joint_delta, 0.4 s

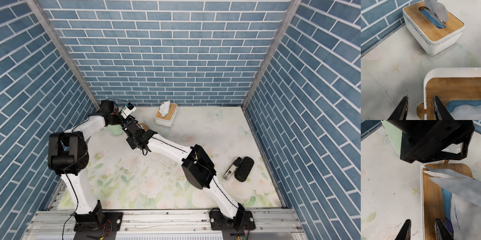R joints 56 134 118 -31 11 10, 378 187 118, 53 44 -72, 65 -76 0, 31. L joints 2 119 89 -24 37 39, 516 222 111, 50 -58 -64, -76 -65 0, 34. Camera -56 -59 797, 64 -1 -77, -1 -100 1

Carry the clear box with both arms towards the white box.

R499526480556498501501 L495506479535504493499
